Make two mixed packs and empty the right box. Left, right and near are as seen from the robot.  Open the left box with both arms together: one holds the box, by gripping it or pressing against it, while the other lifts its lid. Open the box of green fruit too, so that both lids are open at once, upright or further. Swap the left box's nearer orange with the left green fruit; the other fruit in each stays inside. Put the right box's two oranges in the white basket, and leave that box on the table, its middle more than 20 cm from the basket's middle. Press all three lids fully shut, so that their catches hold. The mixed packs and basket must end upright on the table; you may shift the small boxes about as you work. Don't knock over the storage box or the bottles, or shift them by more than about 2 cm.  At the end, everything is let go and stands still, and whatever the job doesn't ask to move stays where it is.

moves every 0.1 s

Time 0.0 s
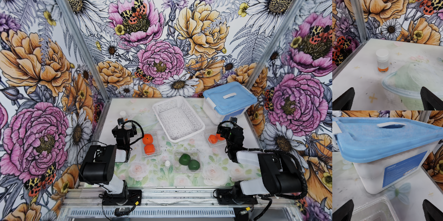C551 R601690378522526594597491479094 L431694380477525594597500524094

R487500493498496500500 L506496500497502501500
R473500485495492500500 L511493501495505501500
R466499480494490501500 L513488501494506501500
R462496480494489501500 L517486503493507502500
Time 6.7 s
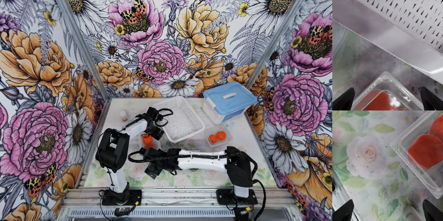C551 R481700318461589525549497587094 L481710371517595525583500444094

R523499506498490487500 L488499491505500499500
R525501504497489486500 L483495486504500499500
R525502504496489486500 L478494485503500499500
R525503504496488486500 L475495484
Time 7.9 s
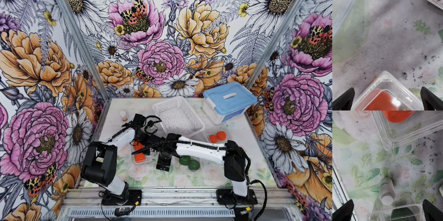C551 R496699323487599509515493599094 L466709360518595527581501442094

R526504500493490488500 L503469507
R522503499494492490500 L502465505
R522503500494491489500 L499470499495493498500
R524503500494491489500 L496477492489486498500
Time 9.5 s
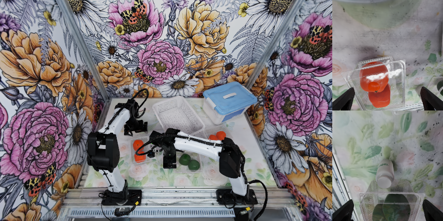C551 R505700323502600499500501600094 L457694362519598500597481512094

L485504487482473497500
L486504487482473498500
L486504486482473498500
L486504486481472498500
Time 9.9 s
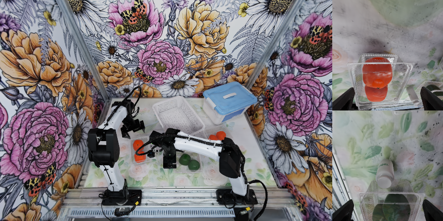C551 R505700323502600499500501600094 L453696361523597491591482538094

L486504486481472498500
L486504486481472498500
L488504485481474498500
L490503485483476498500
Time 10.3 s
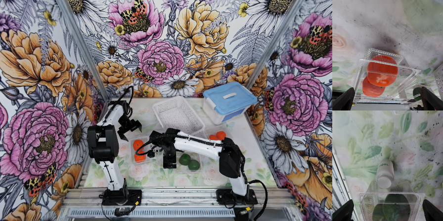C551 R505700323502600499500501600094 L449698360528595483578487561094

L492502486484480499500
L492502486485481499500
L492502487485482499500
L491503487485481498500
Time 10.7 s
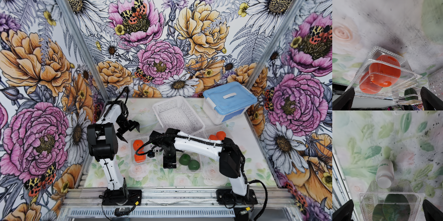C551 R505700323502600499500501600094 L447699359532592479567493574094

L494502487487485499500
L496500488490490499500
L499498488492494499500
L499498489493495499500
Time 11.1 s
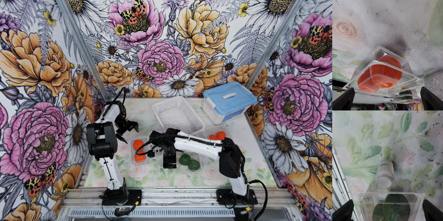C551 R505700323502600499500501600094 L446700359535591478561496579094

L499498489493496500500
L498499489494496500500
L498499491495497500500
L498499493496498500500
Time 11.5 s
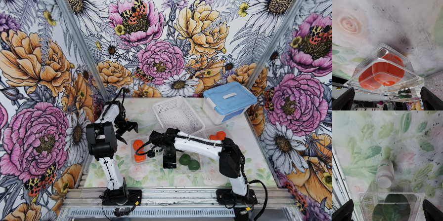C551 R505700323502600499500501600094 L446699357535590476559499581094

L500500495
L501501497
L500501499
hold
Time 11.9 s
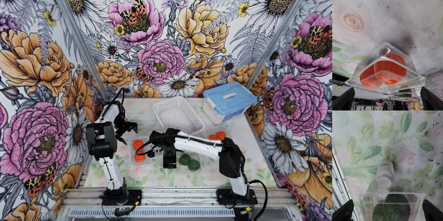C551 R505700323502600499500501600094 L446699356536590474558501581094

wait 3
R501514501 L500495495
R503529502500499500500 L500490490501500500500
R504536501 L499488488
R506528502501499501500 L499483486502499500500
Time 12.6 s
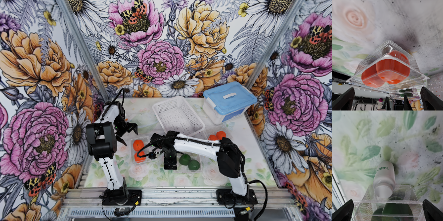C551 R506706323503600499500501600094 L446699354536589472558502581094

R504516503502499503500 L498479487504498501500
R510508502502500503500 L498479488504498501500
R516501501502501503500 L499482489504498501500
R521496500502503503500 L499491495502498500500
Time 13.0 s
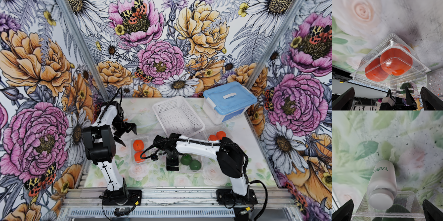C551 R510710323502600499500501600094 L445695352536590475557500582094

R523495499501504502500 L499499501500498500500
R524498497501505502500 L501511507
R525500496501506501500 L504523512499498500500
R526501495500506500500 L504519513
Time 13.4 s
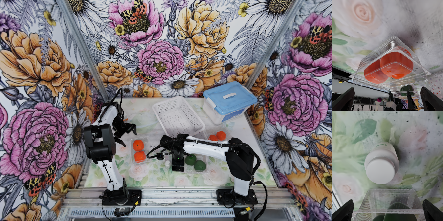C551 R516710323500600500503500600094 L445697352536589474556502583094

R525500496500507501500 L503510512
R513500499500505500500 L503501508503500500500
R501500500500504499500 L503498506504500500500
R493485500 L503498506504501500500
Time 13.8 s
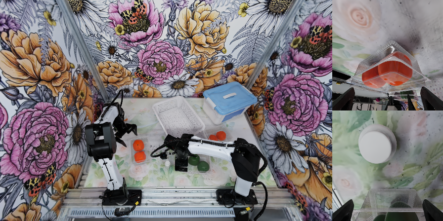C551 R520708323499600501508499600094 L445700353537589473555503584094

R492471499500502500500 L503497506504501500500
R496466498500501500500 L503497506504501500500
R493469496501505504500 L503497506504501500500
R486470495502509508500 L502497505503500500500
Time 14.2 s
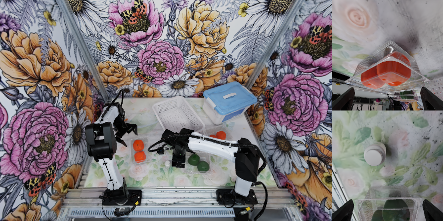C551 R516699325495600503511498599094 L446700354537589473555502583094

R487477495502509508500 L501497504
R475481497502511510500 L500497503
R466488498502513511500 L500497503
R471492498501510509500 L500497502
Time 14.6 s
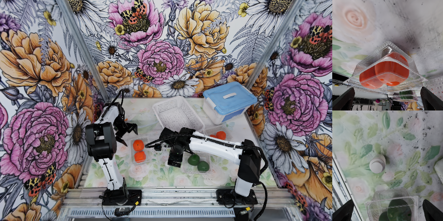C551 R509693325486599507520496598094 L446700355537589474555501584094

R464496500502511511500 L500497501
R460499502502512511500 L500498500
R461499502502511511500 L500498500
R456498503504511513500
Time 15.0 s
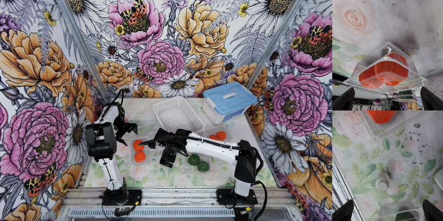C551 R499691325478597510530497595094 L446700355537590475555501584094

R454498505505513514500
R459499506504512513500
R455501507505513515500
R455502508505514515500
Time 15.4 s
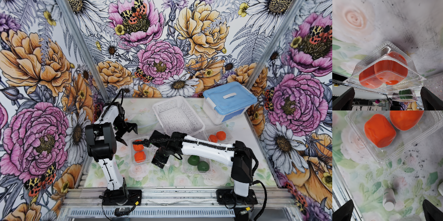C551 R489691326468593516540498592094 L446699355537590475555501584094

R461502507505512513500
R466509506505512513500
R473513506505512513500
R477517506505512512500
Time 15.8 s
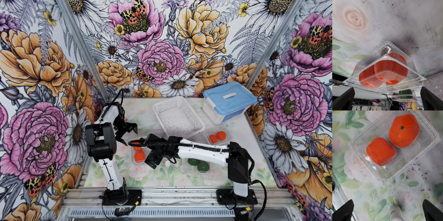C551 R480693327460589523549499587094 L446699355537590475555501584094

R484517504504509508500
R486514504503506507500
R488515504503504505500
R491517503502503503500
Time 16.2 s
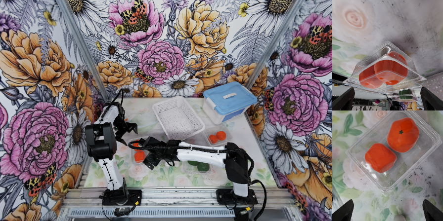C551 R478696327457586527553500585094 L446699355537590475555501584094

R493518502502503502500
R494519501502502502500
R495519500
R495518500
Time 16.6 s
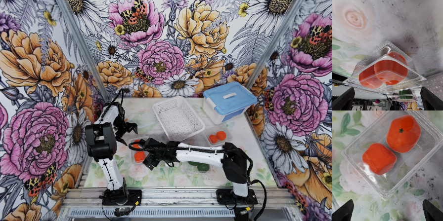C551 R477699328456586528553500585094 L446699355537590475555501584094

R495514500
R495512500
R496510500
R496510500
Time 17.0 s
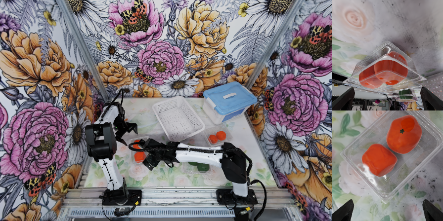C551 R477700328456585528553500585094 L446699355537590475555501584094

R497510499
R497510499
R498509499
R499506499
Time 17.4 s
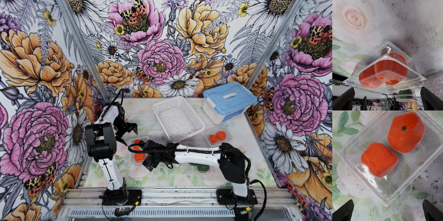C551 R476702328456585529554500584094 L446699355537590475555501584094

hold
hold
hold
hold
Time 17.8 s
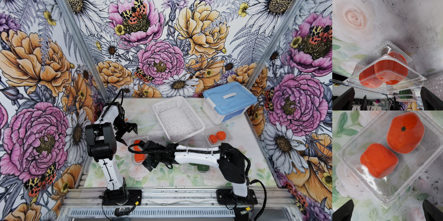C551 R476702328456585529555499584094 L446699355537590475555501584094

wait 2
R500514499 L501508499
R499529499 L502515499
R499531499 L502517499
R496528501 L503518498
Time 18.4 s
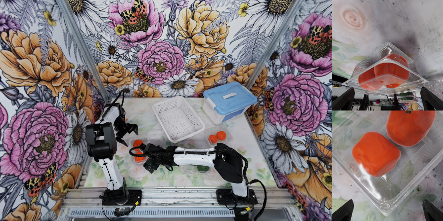C551 R477711327458586529554499584094 L446701355536590475555501583094

R493517503 L504518498
R486502507501500503500 L506513497502499500500
R482494509 L508508497503499500500
R483494511 L508508496502499500500
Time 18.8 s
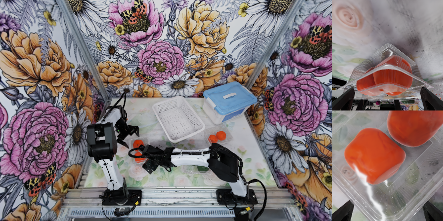C551 R474714328457585529554499584094 L448704353536590475555501583094

R485493511 L509510494500499499500
R493496511501501500490 L507511491496499499495
R497498511501501500490 L505510488495499499495
R498497510501501500484 L502508490495500500494
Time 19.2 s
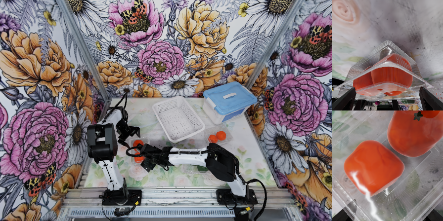C551 R472714329457585530555499584083 L450705352537590475555501584090

R497495509501501501488 L502508490495500500500
R495493510502501502493 L503508490495500499500
R493492511502501503500 L503509490495500499500
R493492511502501503500 L503509490495500499500
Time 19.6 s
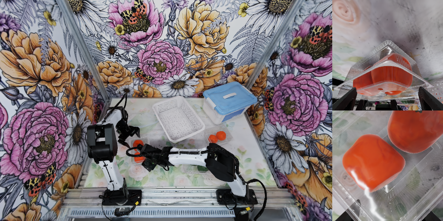C551 R472715329458586529555499584075 L450705352537590476555500584088

R493492511502501503500 L503509490495500499500
R493492511502501503500 L503508490496500498500
R493492510502501504500 L503508490497500498500
R493492510503501504494 L503507490500500495500
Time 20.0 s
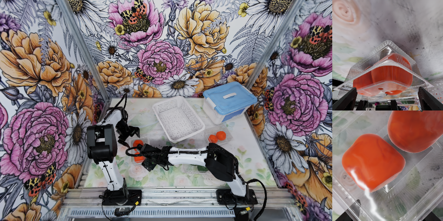C551 R473715329459587528554498584075 L450705352536590477555499584087

R493492510503501504494 L503507490503500493500
R493492509503501504495 L504507491506500490500
R493491508503501505500 L505507492508501488500
R493491506502502505500 L507506495510501487500
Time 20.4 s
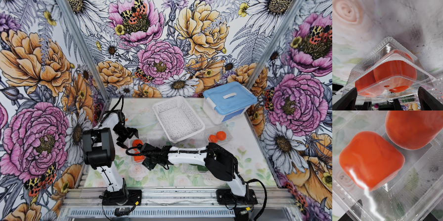C551 R473715330459587528553498584071 L449704350540590484554491584086

R493491506502502505500 L508506498511501487500
R493493500501501504500 L507503501511501489500
R493493496500500503500 L506501503510501490500
R494494494 L506501504507501492500
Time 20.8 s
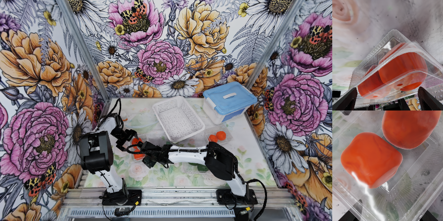C551 R472714333458585532556497583070 L449705348547588492553479582086

R495495494 L507501504505501493500
R496497493 L507502504504501494500
R497497494 L507501505504500494500
R499498490498497501500 L503499512506500494500
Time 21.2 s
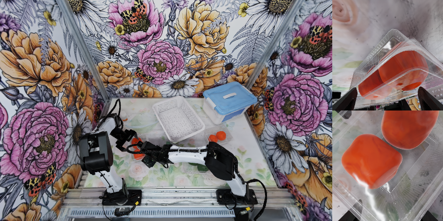C551 R472714334458585532557497582070 L449705348547588493553478582086

R502499485497496500500 L499496519508500494500
R502499485497496500500 L498496519508500495500
R507494483497496500500 L495492523508500495505
R513491479498496500500 L493487525507500495505
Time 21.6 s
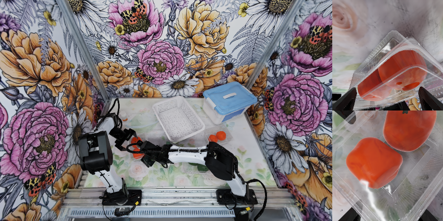C551 R470712334455583534558498582070 L447705350548588495553476581088

R518493477497495498505 L494487522504500496505
R523501477496495495505 L496489515501500498500
R528513480495496490500 L497493508498500500500
R533523481495497487500 L496495505496500501500
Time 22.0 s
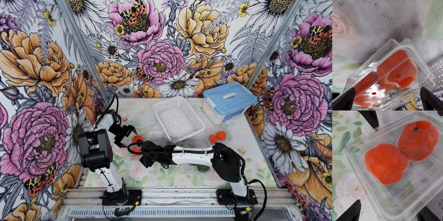C551 R468704332447577534556502583074 L446701354549587495553474581093

R535526481495498485500 L494496505495500502500
R535524482495498485500 L494497505496500503500
R532521484495498486500 L494499505497500503500
R532522486495498486500 L495500504
